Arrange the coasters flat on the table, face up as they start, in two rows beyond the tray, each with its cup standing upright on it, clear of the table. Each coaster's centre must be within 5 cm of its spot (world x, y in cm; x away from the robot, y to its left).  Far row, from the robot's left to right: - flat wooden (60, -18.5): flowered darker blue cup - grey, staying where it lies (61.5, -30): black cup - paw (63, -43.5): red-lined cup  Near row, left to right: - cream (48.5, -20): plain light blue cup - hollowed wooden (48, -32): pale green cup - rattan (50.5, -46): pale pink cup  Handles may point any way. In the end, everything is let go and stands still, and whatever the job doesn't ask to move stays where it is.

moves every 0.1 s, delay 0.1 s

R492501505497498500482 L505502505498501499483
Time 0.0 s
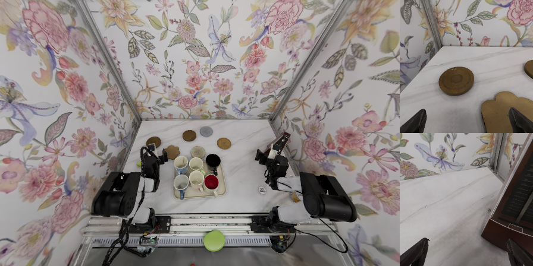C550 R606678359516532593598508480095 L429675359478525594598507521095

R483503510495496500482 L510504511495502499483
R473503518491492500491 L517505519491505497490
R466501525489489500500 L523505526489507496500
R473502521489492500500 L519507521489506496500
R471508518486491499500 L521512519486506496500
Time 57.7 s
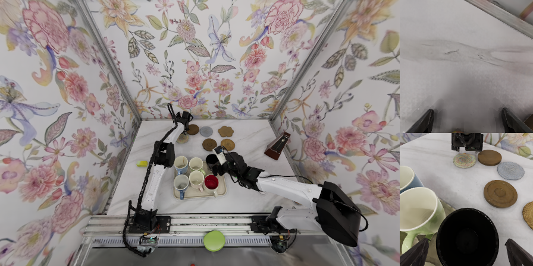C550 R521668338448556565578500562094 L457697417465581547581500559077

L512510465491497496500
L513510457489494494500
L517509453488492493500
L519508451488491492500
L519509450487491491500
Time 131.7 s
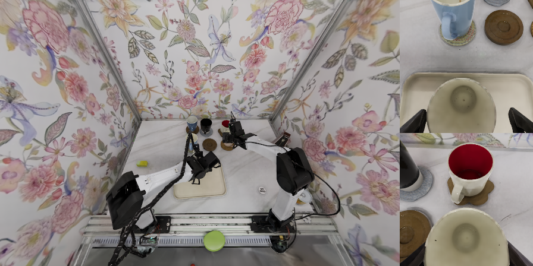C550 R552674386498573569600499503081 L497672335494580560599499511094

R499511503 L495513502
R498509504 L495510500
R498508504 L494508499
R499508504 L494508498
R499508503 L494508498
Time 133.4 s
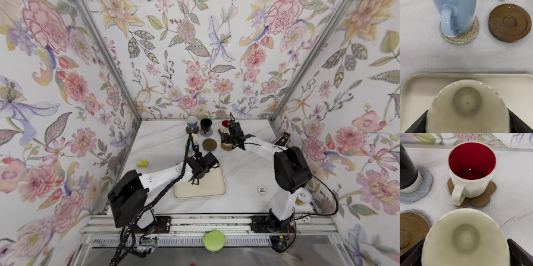C550 R551677388498572570600499503094 L495676335493581559599501510080

R501497494 L500493499500500500480
R501495491 L500488499
R502492487 L501476500
R502487484 L502464500
R503483480 L507456505
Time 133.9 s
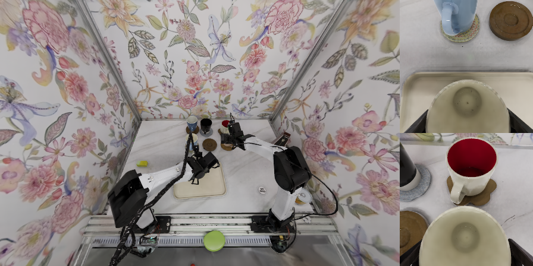C550 R551677387499573569600499503094 L495675334491582556599504509080

R504481477 L512451511504500497490
R504482474 L516457518504502497490
R503484472499500500500 L517466523503503498490
R504486469498497500500 L520478532502504500490
R505485467498495500500 L524485538502506501490
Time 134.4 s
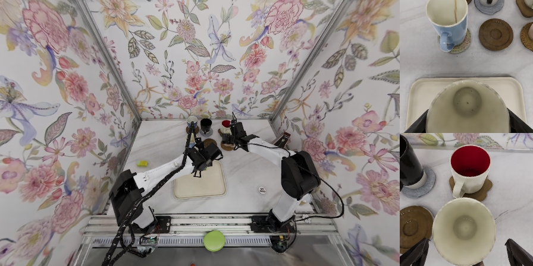C550 R552670381498572570600499504094 L500663340495582557600501507080

R504488470498494499500 L523487535503506500490
R504490471498492499500 L523486537504507499490
R505493472498491499500 L525484540504508498490
R508495470497490499500 L528482547505508497490
R511493469498488500500 L528484550505508497490
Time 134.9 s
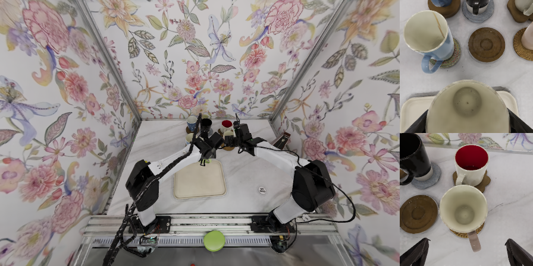C550 R554665372493572569599499512094 L507663353497584555600503500080

R516491470498487500500 L527486549505509497490
R519491469498486500500 L526486548505509497490
R518491469498485500500 L525488548505509497490
R517493467498484500500 L524489548505509497490
R515496468497484499500 L522490544505509497490
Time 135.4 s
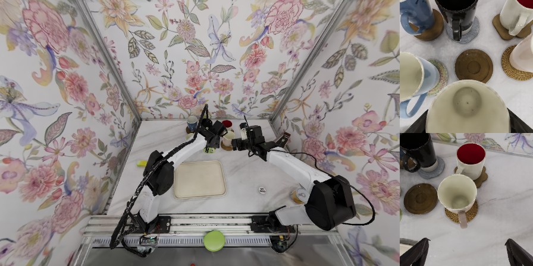C550 R562660365484571569597499523094 L514665371503584555600502491080

R509499473497486499500 L517489533505507497490
R506501475497487500500 L514491526504505497490
R505503476496488500500 L513491523505504497490
R507503477496489500500 L514491524505503497490
R505501479497490501500 L512492523505502497490
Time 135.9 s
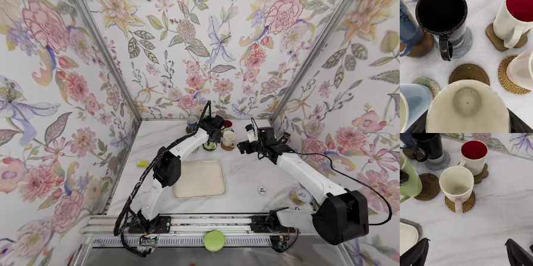C550 R568657359477571566594499534094 L517668380506584554599503485080

R503501480498491501500 L511491521505502497490
R500503482498493501500 L509488516506501497490
R500503482497494501500 L508488514506501496490
R501503483497494501500 L508488514506500496490
R502503483497495501500 L508490515506500496490
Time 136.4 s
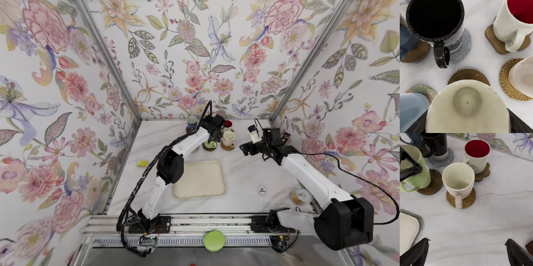C550 R570656357474572565592499539094 L518670383506585553598503483080

R502502484498495501500 L508492516506500496490
R500502485498495501500 L509491516507500496490
R499503486498496501500 L510487515507500495490
R498505487498497501500 L511484515508500495490
R497504488498497501500 L511483514508500495490
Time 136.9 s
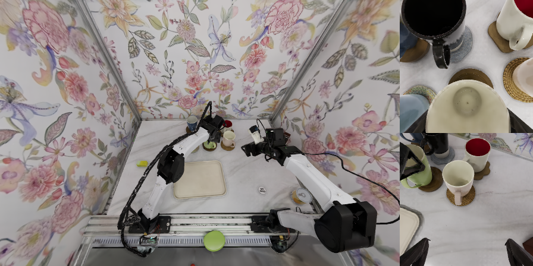C550 R571655355473572564591498541094 L517672383506585552598504483080

R497504488498497502500 L511483514508500495490
R497504489498497502500 L511484514508500495490
R498504490498498501500 L510484514508500495490
R499502494 L509485512507500495490
R499502497 L507487509505500496490
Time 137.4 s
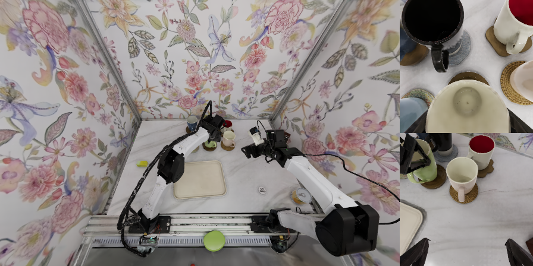C550 R570656353470572562590500543094 L519671385508583555598502483080

L504491506503500498490
L502496503
hold
L498504499
L498504498
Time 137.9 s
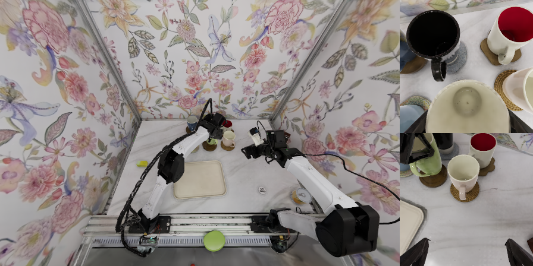C550 R570656352470573562590500543094 L521668387510581558598500483080

L498502498
L498502498
L498502498
L498501498
L498502498
L498502498
L498502498
L498502498
L498501499
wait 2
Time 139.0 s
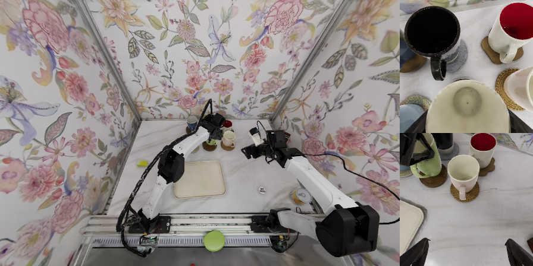C550 R570656352470573562590500543094 L520669387510582557598500483080

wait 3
L500502500
L500506500
L500509500
L501507501
L503502503503500498490
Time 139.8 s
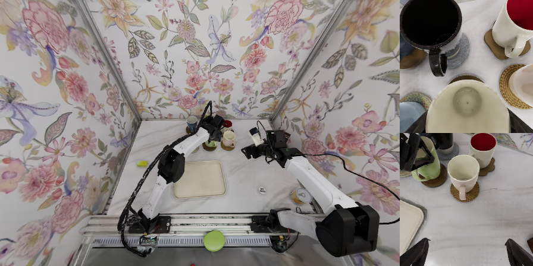C550 R570656352470573562590500543094 L519674385507584554598502483080

L504498505504500497490
L503500504504500497490
L502501502502500498490
hold
hold
